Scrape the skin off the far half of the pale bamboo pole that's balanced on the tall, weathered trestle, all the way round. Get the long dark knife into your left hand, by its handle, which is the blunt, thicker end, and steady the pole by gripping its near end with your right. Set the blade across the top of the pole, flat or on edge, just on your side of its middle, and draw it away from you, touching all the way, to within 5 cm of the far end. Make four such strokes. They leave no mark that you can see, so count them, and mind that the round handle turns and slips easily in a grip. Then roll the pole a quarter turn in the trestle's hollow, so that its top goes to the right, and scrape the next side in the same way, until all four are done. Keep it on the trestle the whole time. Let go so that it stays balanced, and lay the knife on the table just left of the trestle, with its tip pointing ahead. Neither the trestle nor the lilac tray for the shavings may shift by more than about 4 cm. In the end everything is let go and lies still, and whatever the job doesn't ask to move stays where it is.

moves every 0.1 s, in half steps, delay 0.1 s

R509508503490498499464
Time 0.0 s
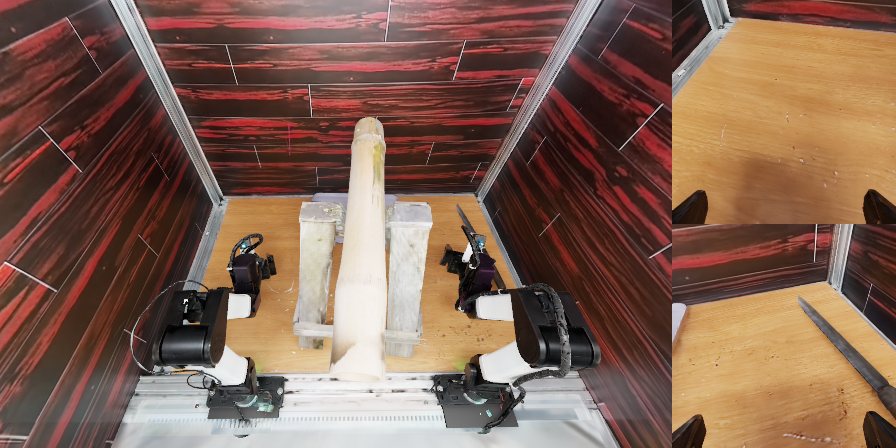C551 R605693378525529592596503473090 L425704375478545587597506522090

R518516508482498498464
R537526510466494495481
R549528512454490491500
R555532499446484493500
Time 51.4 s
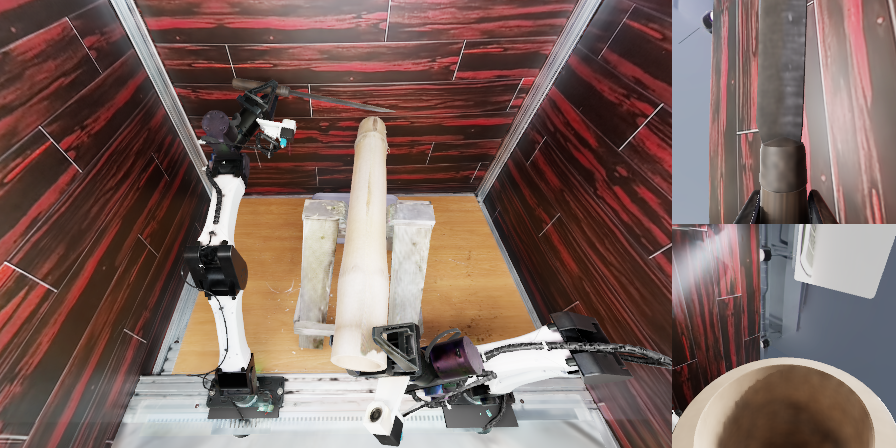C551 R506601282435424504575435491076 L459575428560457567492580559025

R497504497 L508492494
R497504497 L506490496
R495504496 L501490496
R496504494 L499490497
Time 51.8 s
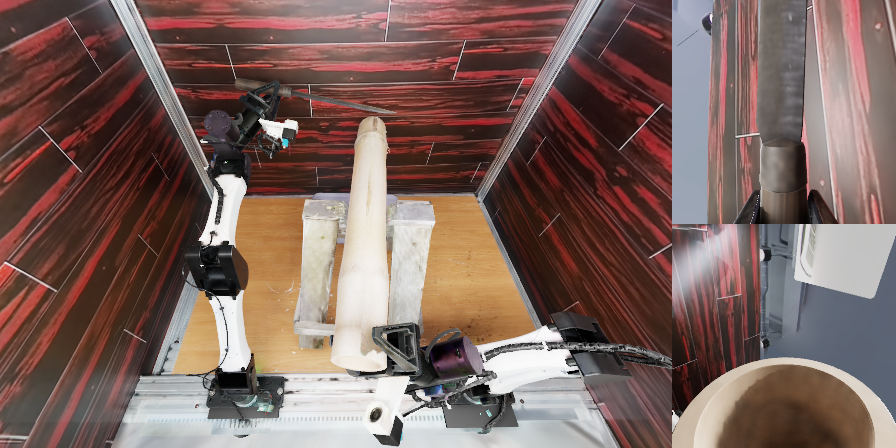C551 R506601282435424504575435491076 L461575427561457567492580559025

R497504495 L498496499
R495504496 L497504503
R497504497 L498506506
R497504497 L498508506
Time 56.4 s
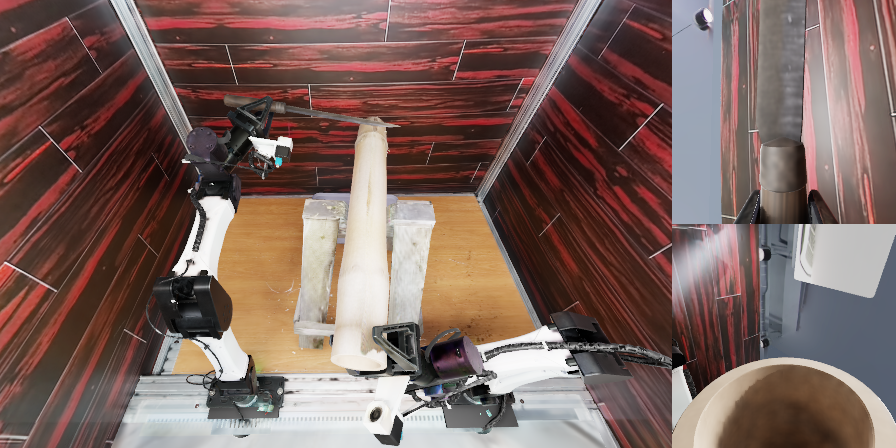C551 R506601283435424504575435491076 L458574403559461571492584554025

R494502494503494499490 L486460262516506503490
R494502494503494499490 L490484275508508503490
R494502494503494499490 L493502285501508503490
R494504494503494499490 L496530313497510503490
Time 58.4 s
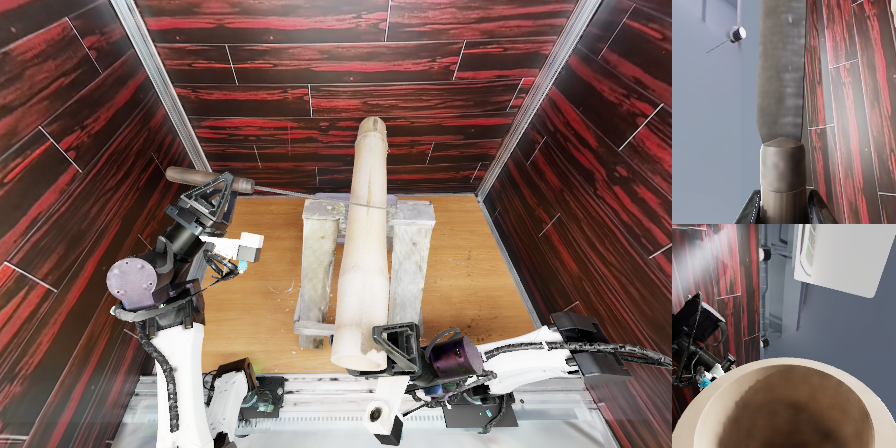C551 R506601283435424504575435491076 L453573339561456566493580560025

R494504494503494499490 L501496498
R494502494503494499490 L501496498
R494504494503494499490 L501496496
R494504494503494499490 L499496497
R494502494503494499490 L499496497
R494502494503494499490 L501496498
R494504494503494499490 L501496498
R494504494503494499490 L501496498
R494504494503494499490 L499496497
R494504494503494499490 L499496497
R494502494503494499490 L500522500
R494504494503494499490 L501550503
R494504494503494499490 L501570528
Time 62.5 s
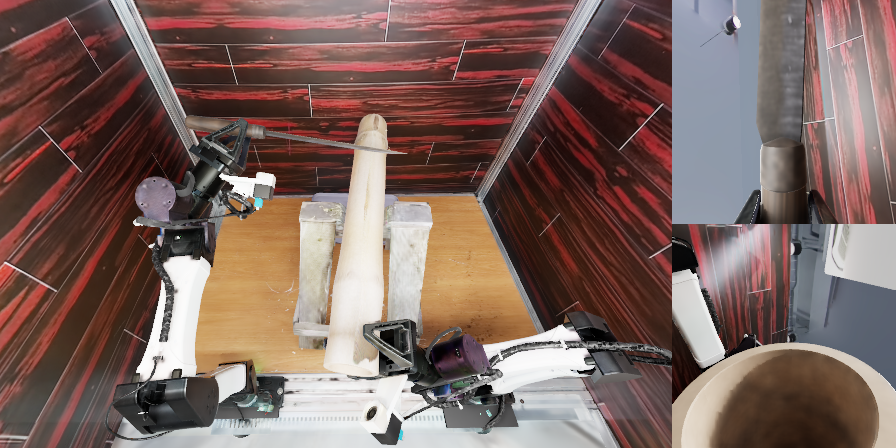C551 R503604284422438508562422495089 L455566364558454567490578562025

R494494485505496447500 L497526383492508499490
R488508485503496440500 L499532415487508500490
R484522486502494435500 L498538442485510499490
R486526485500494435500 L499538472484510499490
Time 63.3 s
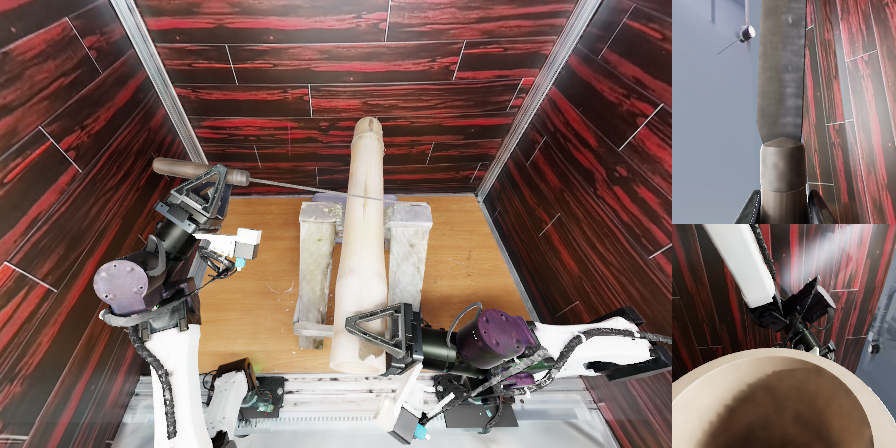C551 R502602284401489511511401498089 L453566335560452564490575565025

R501526484497490438500 L498520512491504497490
R506522483497490440500 L498522514491504497490
R512522483494490441500 L498522514491504497490
R512520483494490441500 L499518510492504499490
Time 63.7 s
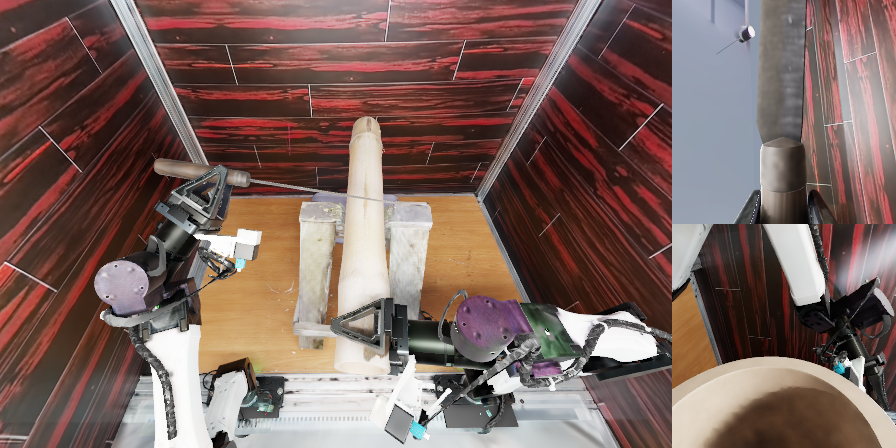C551 R500604284403521511479402501089 L453567336560453565491576564025

R515522482492488441500 L501508504
R516522482490488440500
R519526481491488438500
R521528482490488446500
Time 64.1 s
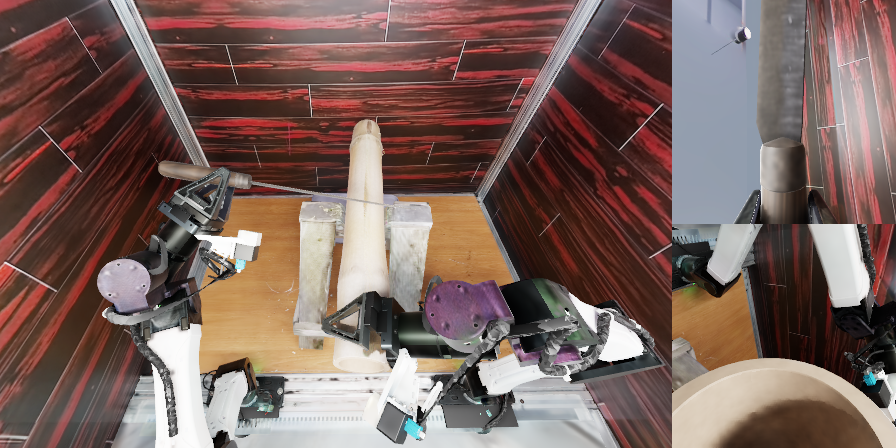C551 R499604284413548511453412504089 L454569337561454565492578562025

R523530480490488453500
R523532480492488466500
R520522479492488479500
R515518480494488487500
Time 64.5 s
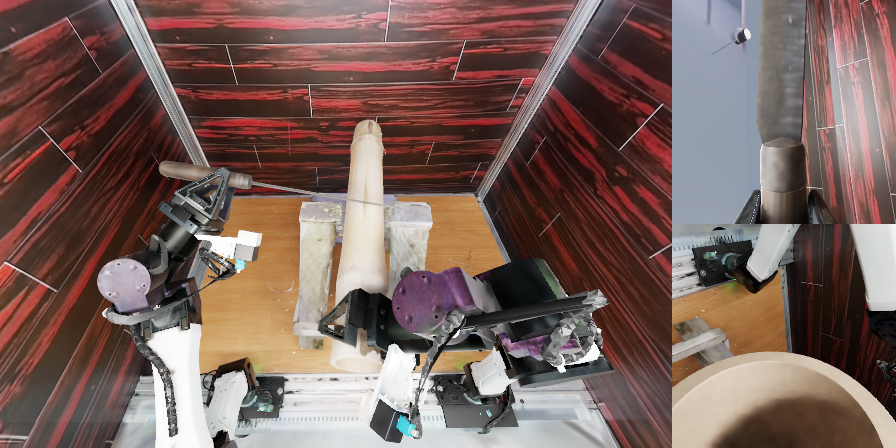C551 R501606285424565511435424505089 L454569337561455565492578562025

R504504480492488497500
R494498479493488502500
R490496480492488504500
R491494482494490504500
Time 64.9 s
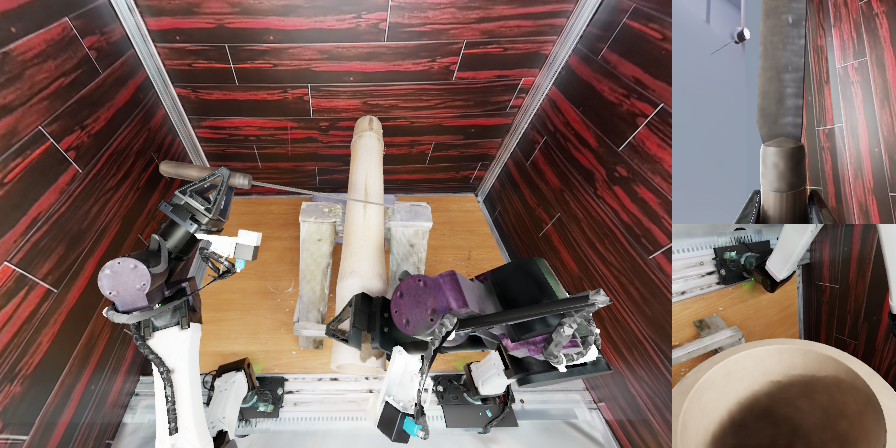C551 R503609284428569509432427506089 L453569337561455565492578562025

R492494487496492505500
R492492491499494504500
R495494496
R498492499
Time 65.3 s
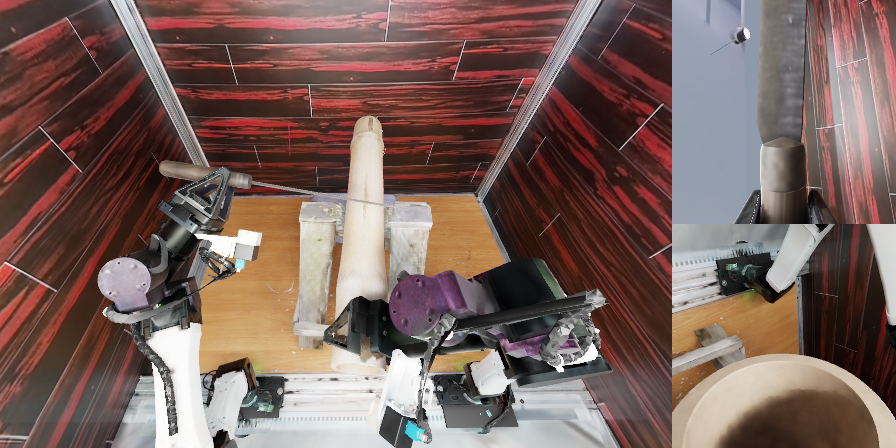C551 R502609282427568505432427505089 L453569337561455565492578562025

hold
hold
hold
hold
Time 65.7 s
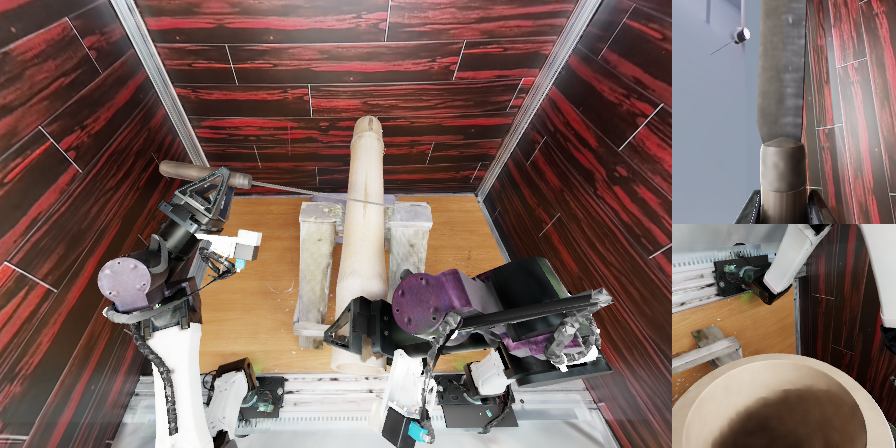C551 R502608282426567504433426504089 L453569337561455565492578562025

R497502501
R497504501
R497504501
hold
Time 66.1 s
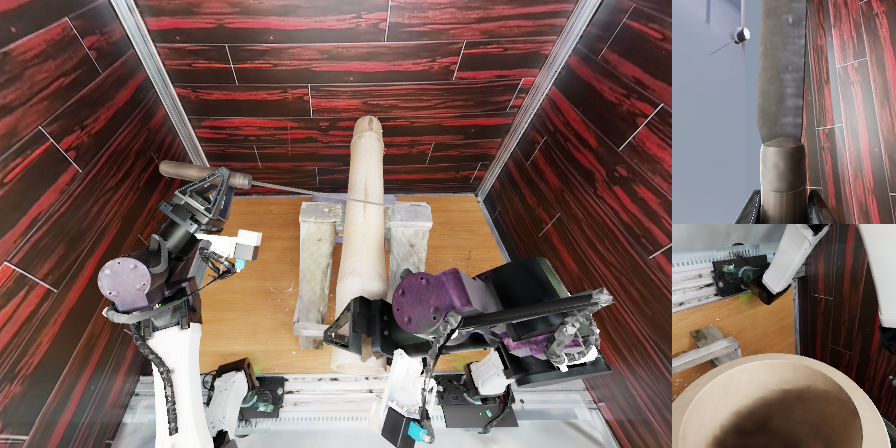C551 R502608282426567504433426504089 L453569337561455565492578562025

hold
R499502502500500500460
R499502502500500500460
R499502502500500500460
R502498501500500500460
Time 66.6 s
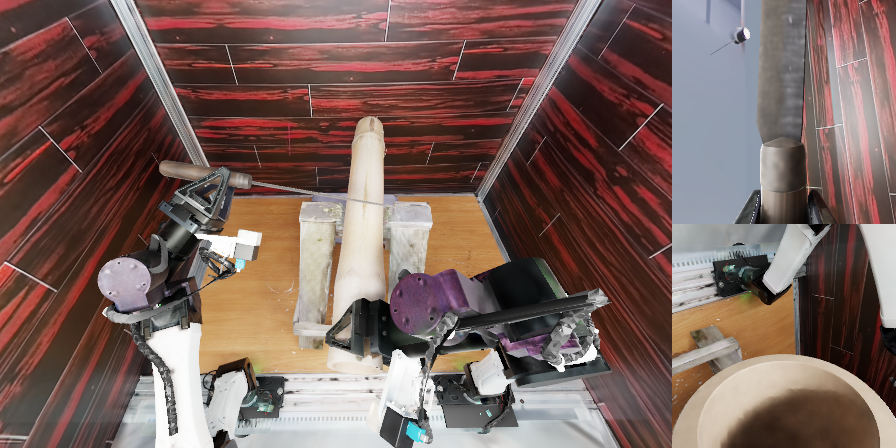C551 R502608282426568504433426504076 L453569337561455565492578562025

R502498501500500500460
R501498503502500507490
R501496503501500515490
R499494504503500528490
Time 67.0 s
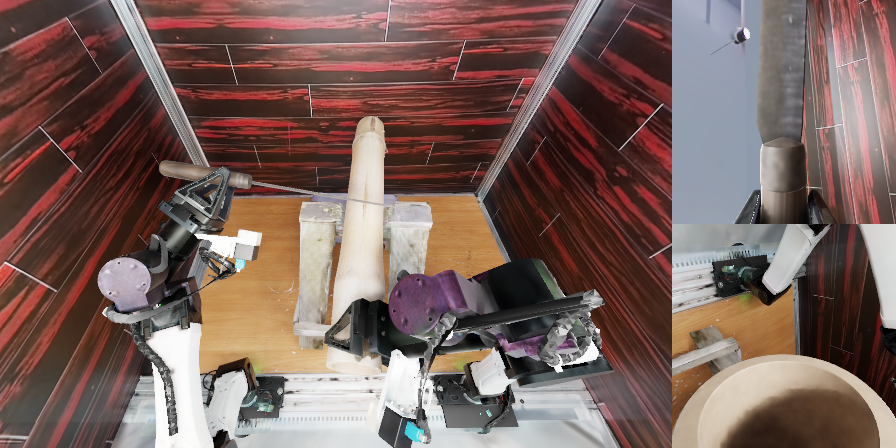C551 R501609282426567504433426504077 L453569337561455565492578562025

R499484504504500539490
R494476504503502547490
R490466505501504553490
R484466503499504554490
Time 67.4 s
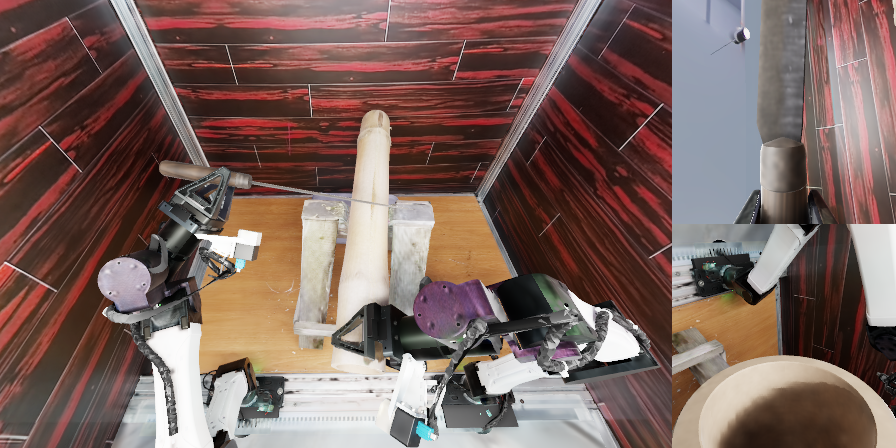C551 R503611282417555505445417500076 L453569337561455565492578562025

R483464501498504556490
R485462501498504556490
R489460501496504556490
R491462501496504556490
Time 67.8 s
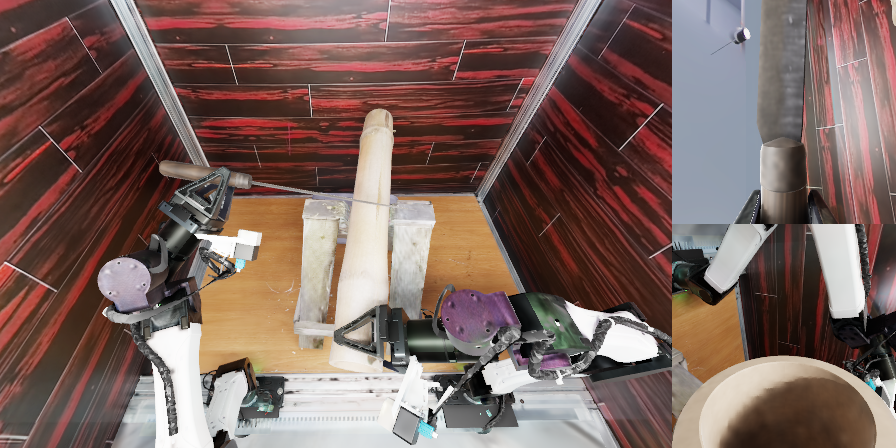C551 R502610283406533506467406497076 L453569337561455565492578562025

R493464502496502556490
R496464501494502555490
R499462502494502555490
R500464500494500555490
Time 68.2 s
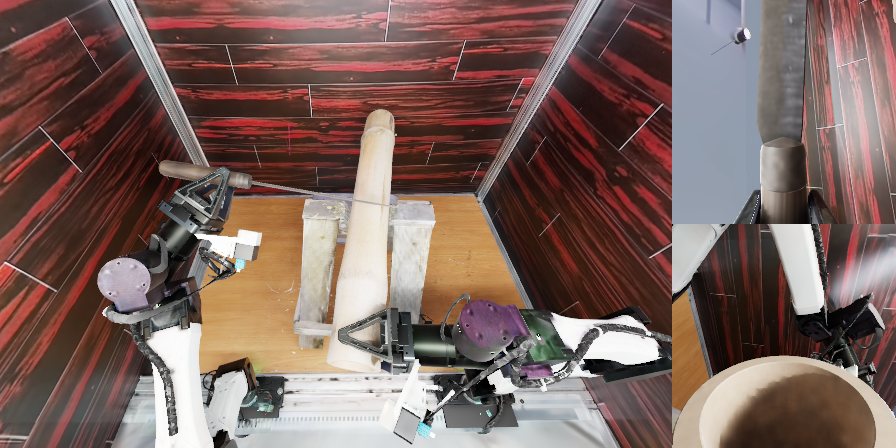C551 R502608283401509506491401494076 L453569337561455565492578562025

R502464501493500554490
R504462501492498556490
R506462502492498556490
R510460501489496558490
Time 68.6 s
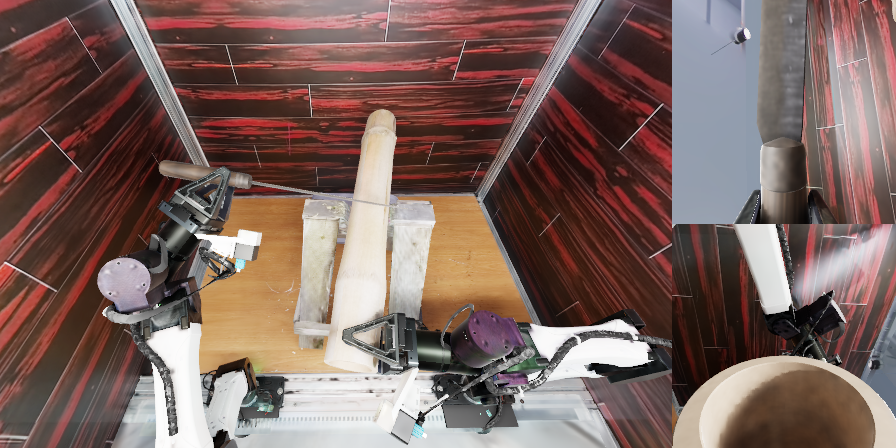C551 R501607283401485506514401490076 L453569337561455565492578562025

R513460500489496558490
R515462501489496558490
R515460501489496559490
R516464501489494558490
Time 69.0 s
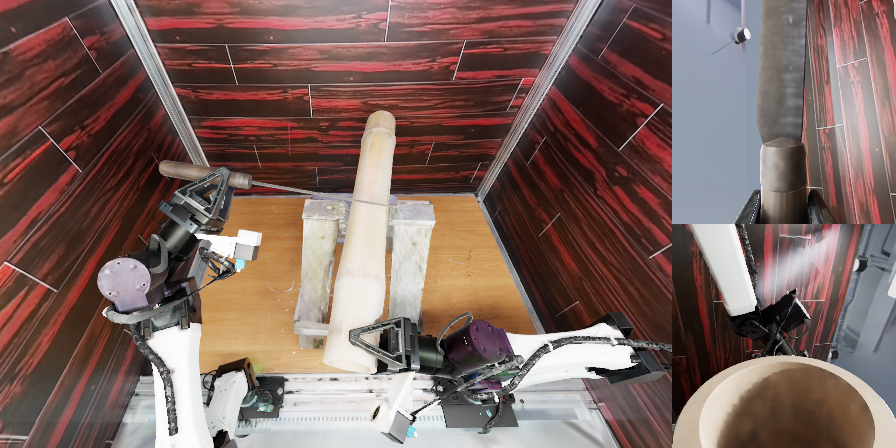C551 R502606283407462504537408487076 L453569337561455565492578562025

R520464502489494558490
R524466504489494558490
R526466504489494559490
R529468508489494553490 L499514502
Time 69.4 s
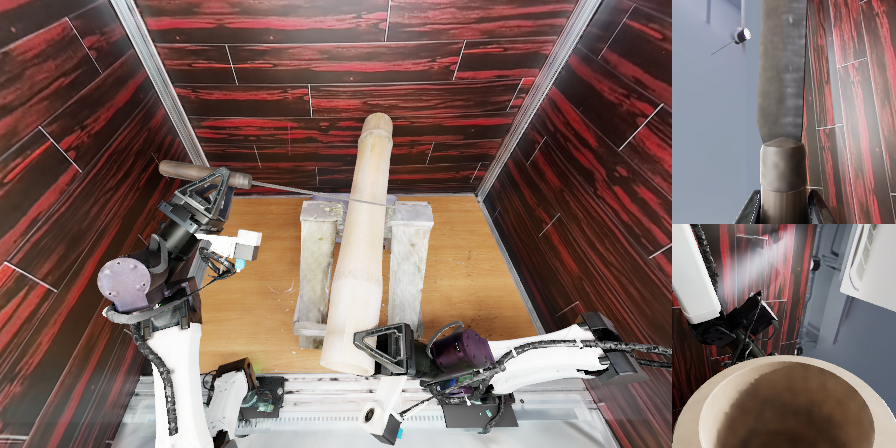C551 R501605282419442501557419486076 L453569337561455565492578562025

R531470508487494546490 L500530506
R530474510487494534490 L501556511
R527476509486494523490 L499580521
R524480510487494515490 L501580536
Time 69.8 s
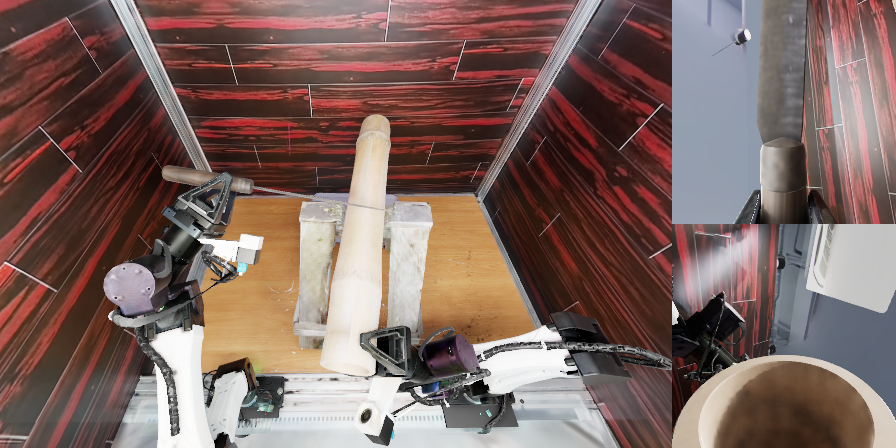C551 R503604282430429500571430486076 L454573337561455565491578562025

R520484511488496511490 L502572551
R516488509489496509490 L506544590
R512490508489496507490 L508526629
R511492506490496505490 L507524671
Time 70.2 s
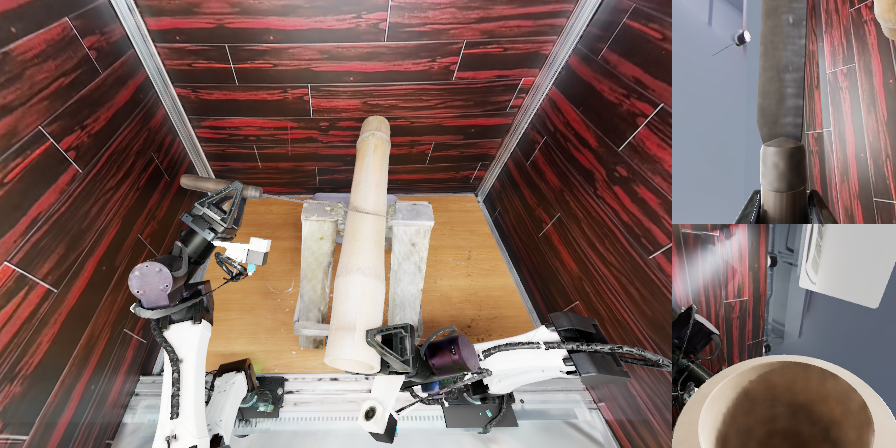C551 R504602283433426501573433488076 L455581344562453563495578563025

R505496504492496504490 L505520687499492504490
R503498503494498500490 L506514679502490507490
R499502504494498498490 L510516674505490510490
R495506503 L516512663507490511490
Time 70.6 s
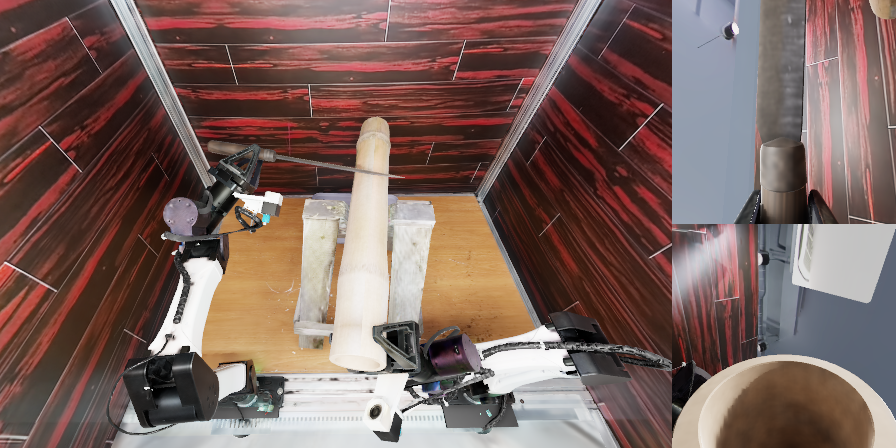C551 R506601283436424502576436490076 L456583376562455565498581558025

R491508503497500495490 L516514668507492511490
R491510503497502495490 L517516672504492508490
R491510503497502495490 L519518673502494507490
R491510503497502495490 L518520656500494506490
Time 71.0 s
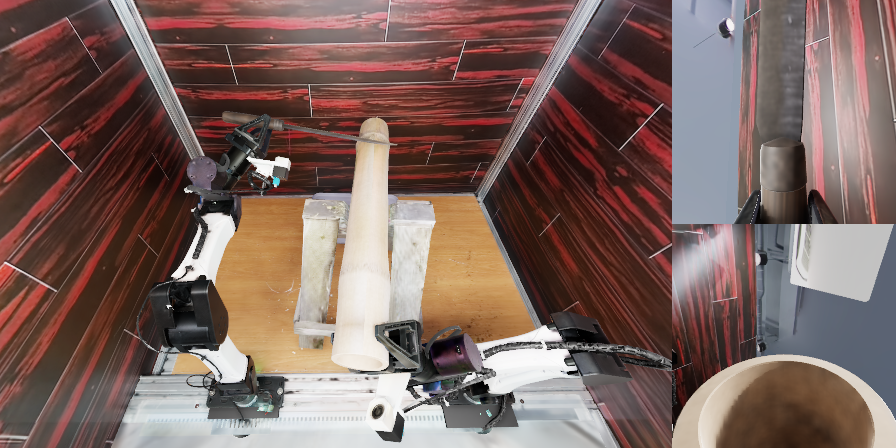C551 R507600283436423502576436491076 L458582403561454564495579561025

R489510503497502495490 L517522640496496505490
R491510503497502495490 L514484606494496504490
R491510503497502495490 L513444580492498504490
R491508503 L512454546491498503490
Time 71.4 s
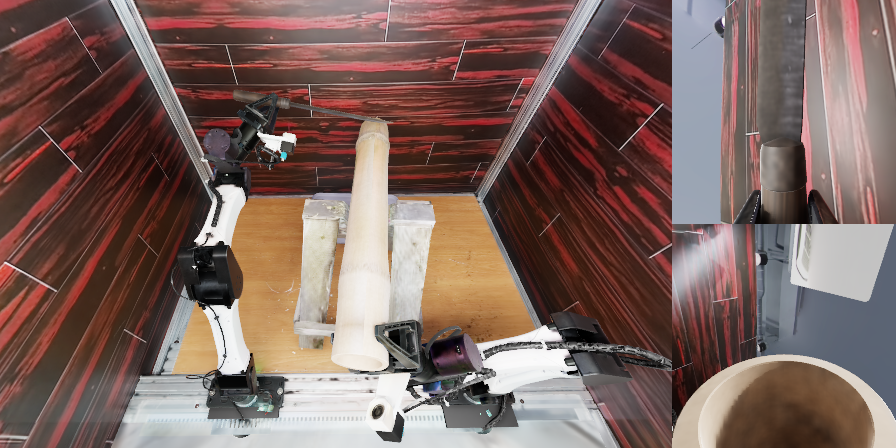C551 R507600283436423502576436491076 L459579424561453564492577564025

R492508504 L510478520489500501490
R494506506 L511522518483500501490
R496504507 L511536525483502501490
R496504507 L511528518487502500490
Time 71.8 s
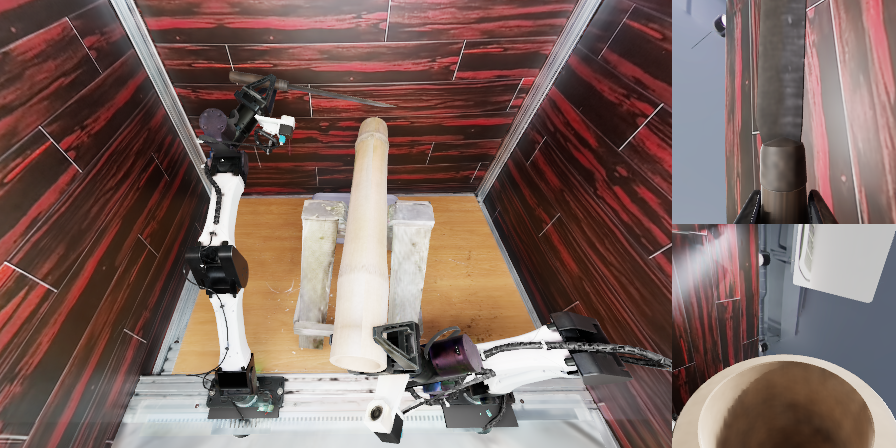C551 R506601283435424502575435490076 L459571426561454564491577564025

R496504505 L512522515492502499490
R496504505 L511518510494502500490
R497502503 L508514509
L503514509
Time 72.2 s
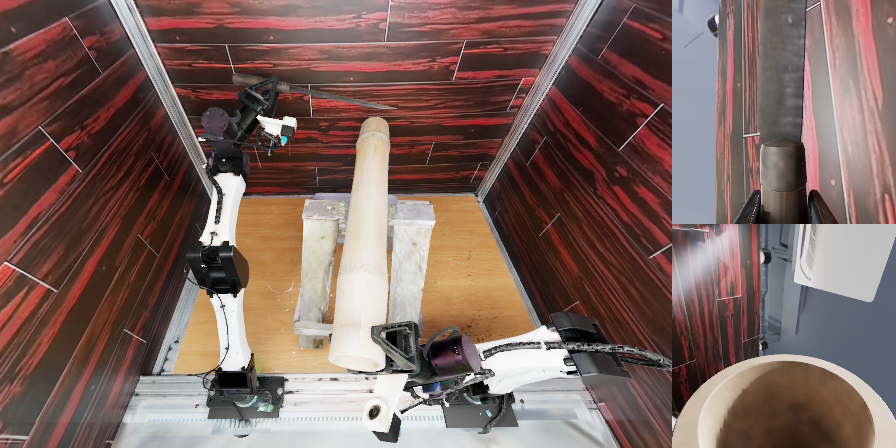C551 R506601283435424503575435489076 L461573427561456566491579561025

L499510508
L498508506
L499506504
hold
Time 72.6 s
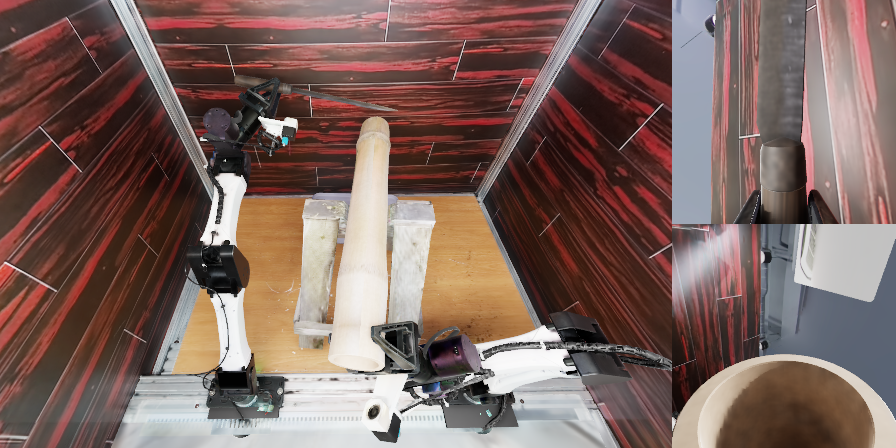C551 R506601283434424503575435489076 L461575428561457566492580560025

hold
L499496497
L499496497
L499496497
L499496497
L499496497
L499496497
L499496497
L499496497
L501496498
L501496498
L501496498
L504472457
L506450418
